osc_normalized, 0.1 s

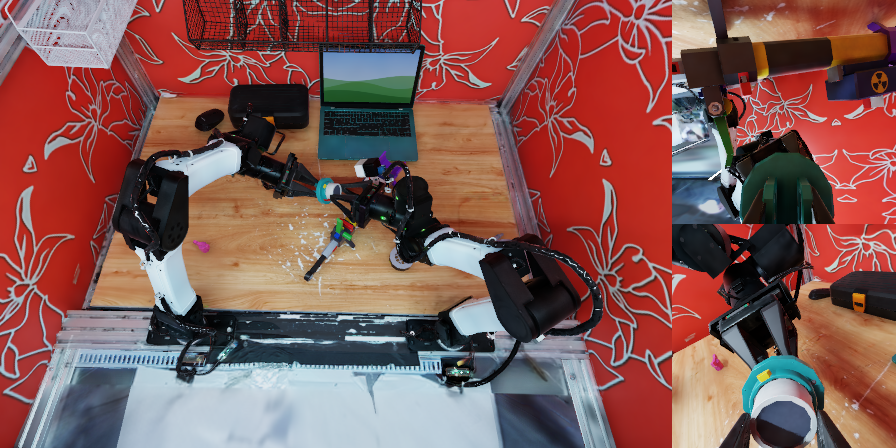R 284 -38 171, 45 88 -16, 83 -48 -30, 40. L 307 20 151, -22 -92 -31, 94 -29 19, 26. Camera -154 -33 869, 46 0 -89, 2 -100 1

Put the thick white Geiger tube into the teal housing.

[0.006, 0.008, -0.004, 0.000, 0.000, 0.000, 0.28, -0.001, 0.000, 0.002, 0.000, 0.000, 0.000, 0.69]
